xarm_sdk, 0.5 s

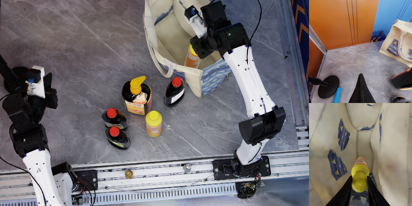R 382 -170 254, 35 21 -91, 52 -85 1, 30. L 304 306 258, 90 -29 -33, -30 -95 1, 0. Camera -112 13 1376, 27 -2 -96, -8 -100 0
right.set_servo_cartesian([381.7, -170.1, 254.0, 179.5, -24.1, 31.6])
right.set_gripper_position(281)
left.set_servo_cartesian([303.9, 305.8, 258.4, 178.3, -70.8, -15.8])
left.set_gripper_position(0)

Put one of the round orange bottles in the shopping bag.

right.set_servo_cartesian([356.7, -182.5, 227.1, 180.5, -16.3, 30.8])
right.set_gripper_position(0)
left.set_servo_cartesian([304.1, 305.7, 258.5, 178.4, -70.9, -15.9])
